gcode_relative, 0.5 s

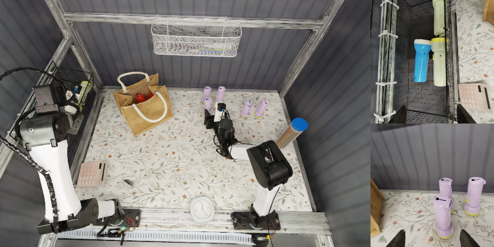R 483 -119 154, 96 25 -14, 24 -96 -14, 57. L 263 424 407, 54 49 -69, -2 -81 -59, 53. Camera -98 6 968, 53 1 -85, 2 -100 0

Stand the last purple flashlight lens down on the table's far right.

T1 G91 G1 X0.2 Y0.6 Z0.4 A0.0 B0.0 C0.0 S57.8
T2 G91 G1 X0.0 Y0.0 Z0.0 A0.0 B0.0 C0.0 S53.3
